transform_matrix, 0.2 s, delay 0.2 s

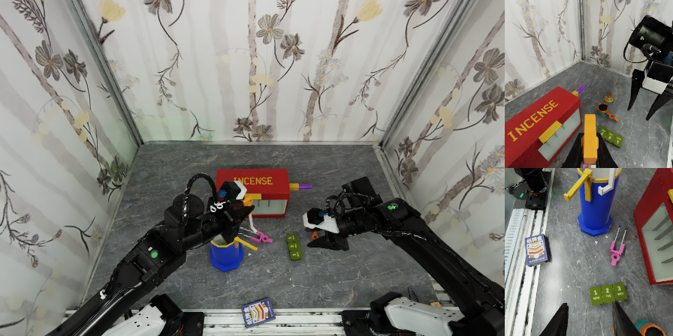R 187 -104 202, 1 73 -69, 100 -2 0, 41. L 215 76 320, 57 -78 -27, -81 -59 0, 13. Camera -123 75 891, 63 -2 -77, -1 -100 1
right matrix: 0.015 1.000 0.014 0.187 0.685 -0.020 0.728 -0.104 0.728 -0.001 -0.686 0.202; gripper: 0.041
left matrix: 0.157 -0.808 0.568 0.215 -0.217 -0.589 -0.778 0.076 0.963 -0.001 -0.268 0.320; gripper: 0.013

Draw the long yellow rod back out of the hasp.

right gripper: 0.042
left matrix: 0.172 -0.638 0.750 0.204 -0.111 -0.769 -0.629 0.048 0.979 0.025 -0.203 0.303; gripper: 0.000
